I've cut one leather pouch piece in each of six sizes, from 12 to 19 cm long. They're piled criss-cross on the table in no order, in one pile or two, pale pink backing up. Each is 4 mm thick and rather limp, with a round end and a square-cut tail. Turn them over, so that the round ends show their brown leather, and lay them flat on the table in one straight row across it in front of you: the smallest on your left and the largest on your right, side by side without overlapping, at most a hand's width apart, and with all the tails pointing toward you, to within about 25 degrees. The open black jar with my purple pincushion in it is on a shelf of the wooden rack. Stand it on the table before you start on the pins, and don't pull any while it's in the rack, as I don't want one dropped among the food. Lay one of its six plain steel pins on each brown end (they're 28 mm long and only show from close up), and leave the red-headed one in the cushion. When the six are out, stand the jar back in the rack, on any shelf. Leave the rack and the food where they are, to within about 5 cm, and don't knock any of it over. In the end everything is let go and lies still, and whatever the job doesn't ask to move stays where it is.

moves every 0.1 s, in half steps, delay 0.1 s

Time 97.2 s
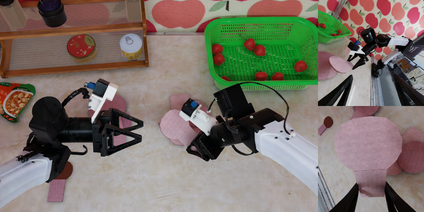C561 R522690326449585514558523578053 L489653319600500500500428430088

R388326492507506637490
R397322478504490630490
R408322471504476614490
R418326463505466601490
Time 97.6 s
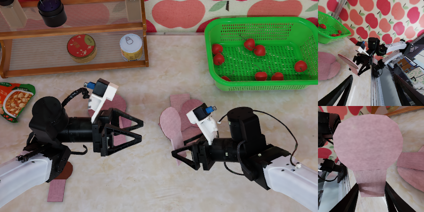C561 R509681319412543518544562565053 L489652319600500500500429430088

R432346462507464581490
R447366464512466563490
R466384480517476545490
R477402491522486534490
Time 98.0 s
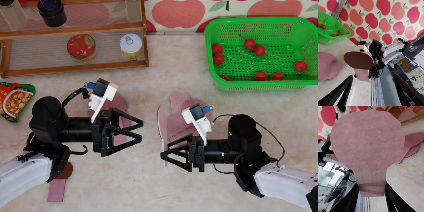C561 R500670313401513503513576563053 L489652319600500500500429429088

R486420501521494524490
R488434504519498518490
R489442507519500516490
R490446508520502514490
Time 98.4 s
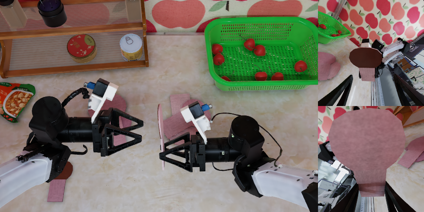C561 R499666311400507499504576564053 L489652319600500500500429430088

R489448510518502513490
R489450510518504513490
R491454511518504513490
R493458512517504510490
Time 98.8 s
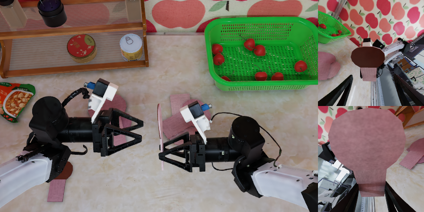C561 R499665311400505498503576565053 L489653319600500500500429430088

R497466512514504508490
R498478508509504505490
R500488504
R501494503
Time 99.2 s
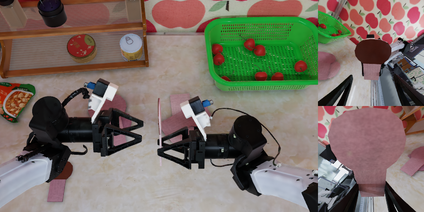C561 R498660312400501499500572570053 L489653319600501500500429430088

hold
hold
hold
hold
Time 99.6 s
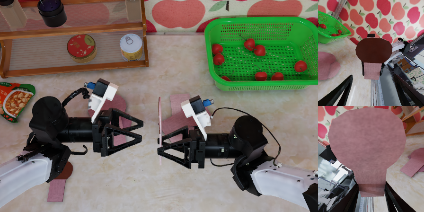C561 R498659313400500500500571570053 L489653319600501500500429430088

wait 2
L511498497501500498500
L521498496504498498500
L536498494508498495500
L547498495511498493500
L540500498510496494500
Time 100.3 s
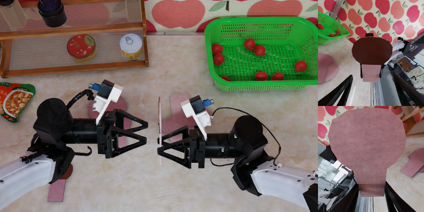C561 R498659313400500500500571570053 L493652318600500498499430428088

L531498502508496495500
L524492507508494495500
L524492507507496497500
L524498507504496498500
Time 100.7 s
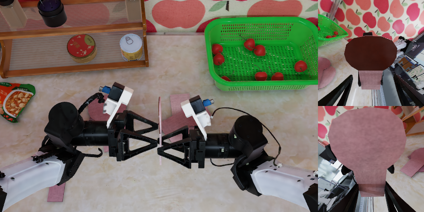C561 R498659313400500500500571570053 L497653317600498498498432427088

L520500505
L514508504503496499487
L509510505503496499487
L505506503504498498460
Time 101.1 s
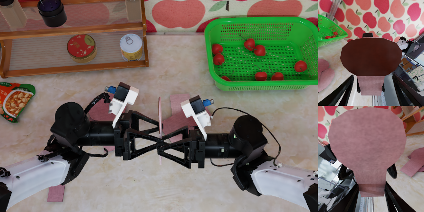C561 R498659313400501500500571570053 L501653317600498499498432427080

L503504502504498498467
L502500501504498498482
L502500501501498498492
L503500499501498498492
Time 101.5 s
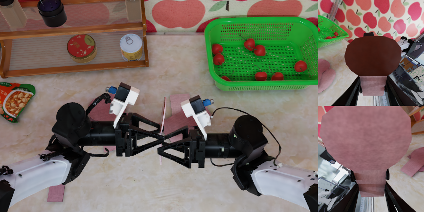C561 R498659313400501500500572570053 L501654318600498499498433426052

L503500499501498498492
hold
hold
R499502497501500498524
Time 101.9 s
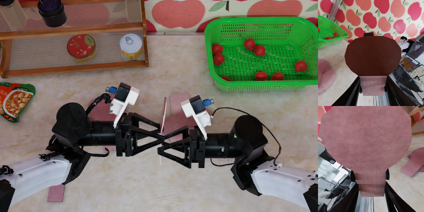C561 R498659313400501500500572570053 L501654318600498499498433426052

R499502497500498500524
R499502497500498500516
L496506500
L496508500
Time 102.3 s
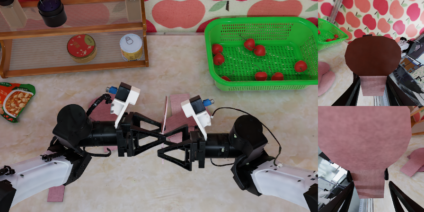C561 R498659313400501500501571570076 L502653318600496501498434425052

L496508500
R512500500 L488508497
R523500500 L480508498
R542506504489504498500 L465514496488498504490
R558510509480508495500 L452516495482494508490
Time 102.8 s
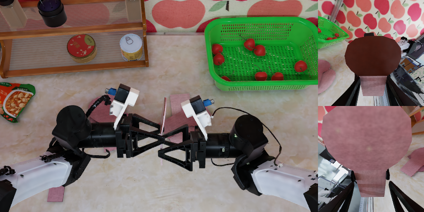C561 R499659313400501499500571570076 L501654318600497502499433426052

R548524517459516490500 L453528486465486516490
R531538523440522483500 L459534478452478525490
R515560534415532475506 L464558474435468543490
R510574550397544466506 L462588475421458562490
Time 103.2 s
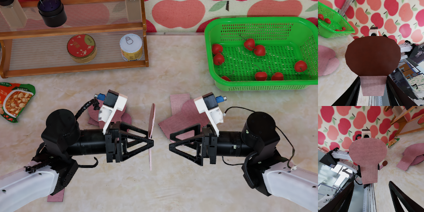C561 R505660315400505506508580560077 L494658316599506509510422438052

R507584570383558454500 L456620472414452586490
R508594577374568441500 L453636465412452606490
R511610572371576430500 L445640460421458625490
R518628564370580420500 L429640451428464641490
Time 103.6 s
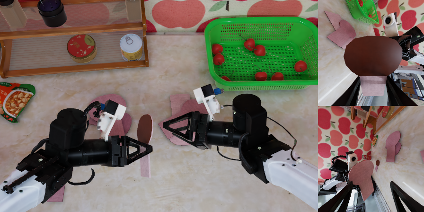C561 R504665328407530523533593513081 L491669314587544520548416475052

R529650557373582408500 L418646446441476646490
R540656547381584399500 L405648444451484645490
R548644533397578395500 L403638447465492626490
R557630518412572394500 L410618456477498605490
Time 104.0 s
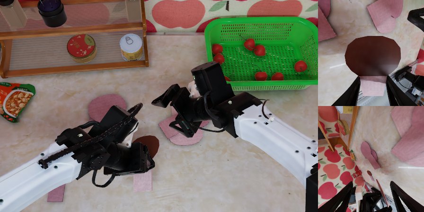C561 R500678343436573524558566452081 L488690308540591507592460499052

R563612503428560401500 L428590473487500573490
R570596493441550407500 L448568485495500548490
R569574478454538421500 L467540497500498528490
R565556473463530434500 L478526498500498516490
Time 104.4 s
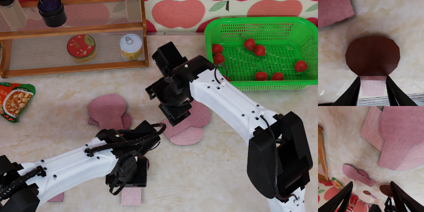C561 R500691352474596512560525424081 L480707304506600499600494500052

R559540463470520449500 L484516495500498512490
R552530463476514462500 L485510491497500510490
R547526465481510473500 L485506491497500510490
R537522469484508479500 L484504488497500510490
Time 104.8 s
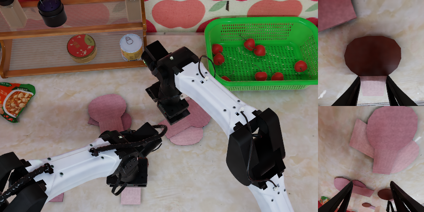C561 R503694352491599505557510418081 L479709305504600501600496500052

R530522476487506483500 L484504488495500509490
R528522477489506484500 L484504488495500509490
R523522481489504487500 L484504488495500509490
R515518486492504490500 L486502489496500507490
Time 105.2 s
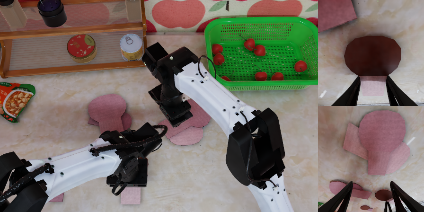C561 R506695350497600502555503417081 L479709305503600501600497500052

R509512489494502494500 L490500489497500505490
R504506493 L492500493
L498498496
hold
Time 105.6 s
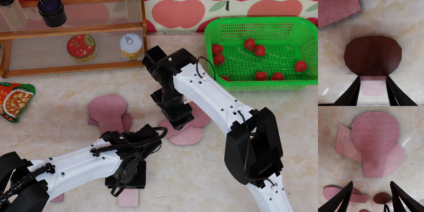C561 R507697349500600499554499416081 L477709304500600500600500500052

hold
hold
hold
R499496502
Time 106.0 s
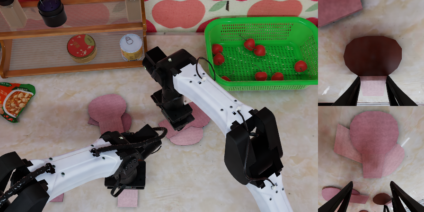C561 R508698348501600498554498416081 L477709304500600499600500500052

R498496503
R498496503
R498496503
R498496503
R498506503 L502498501501500498530
R499516502 L502498501501500498530
R499536502 L502486501501500498520
R499548502502502501500 L502474501
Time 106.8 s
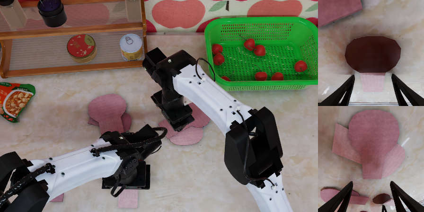C561 R508699348501600497554497416081 L477709304500600499600500500080

R494544506 L502442501
R491538511506502506500 L504410505
R490530513506502506500 L508386507503498495513
R491528511504502505500 L502382504501498494513
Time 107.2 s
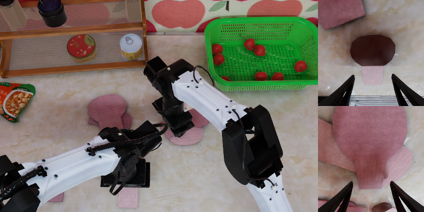C561 R508707347502600497554496416081 L478702304500600500600500500083

R493522508 L497404498499488483508
R498522503 L497426498497480470500
R501518498 L504438505496468444500
R501510498 L513444517499460420500
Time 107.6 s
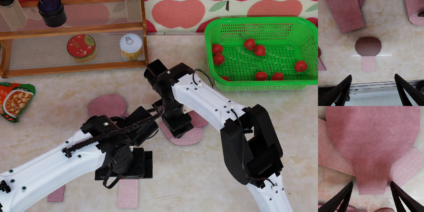C561 R508709348501600498554498416081 L478687305510599503599490505092

R501510498 L529438526501458393500
R501510498 L551422540507460371500
R501510498 L569404553512474358500
R501512498 L576388559521490352500
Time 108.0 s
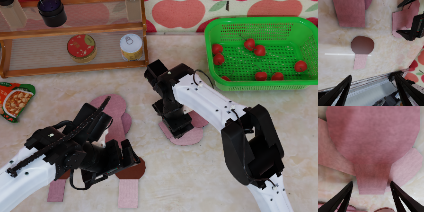C561 R508709348500600499554499416081 L476682307550586510581450530092

R501512498500502500467 L577372562528512359500
R501510498500502500467 L570358558540526366500
R496510507502500501482 L562352553549540387500
R490508513505500503491 L547358542553546403500
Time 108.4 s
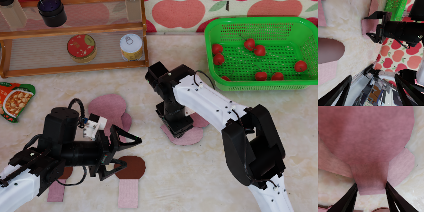C561 R510709345502600496553496415058 L484674315588544518537413532092

R490508513505500503491 L532374528552546424500
R490508513505500503491 L521388515552544440500
R492496514505500503490 L511408502548536459500
R490484513505500503490 L504422493541528473500
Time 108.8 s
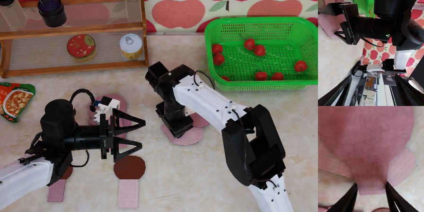C561 R510709345502600496553496415058 L489665322599511509509402518092

R490452513506500506490 L498434492535520481500
R490422513506500506490 L496452495529514487500
R488394504510500518490 L494468499521508492500
R489376491512500526490 L495476501517506494500
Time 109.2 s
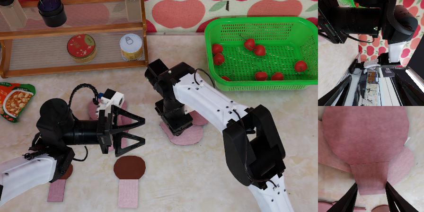C561 R508706347500600498553498415058 L490658321600503502502400509092

R491380469517498545490 L495478501516506496500
R481384465526496562490 L496482502514504497500
R471392459539490584490 L497488501511502497500
R457392470550484600490 L498496499508502498500
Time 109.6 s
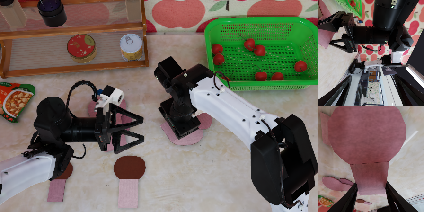C561 R510694337483599502552510415058 L489656321600501500501400504092

R445384472562474611490
R432368481573464620490
R426354479583454619490
R428344476591446617490
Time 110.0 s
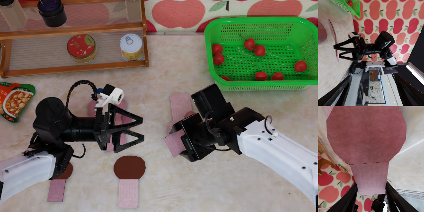C561 R509687324442580516544547423058 L489655321600500499500400501092

R432336469596440608490
R441328462602436603490
R451332461601438588490
R461338460601444577490
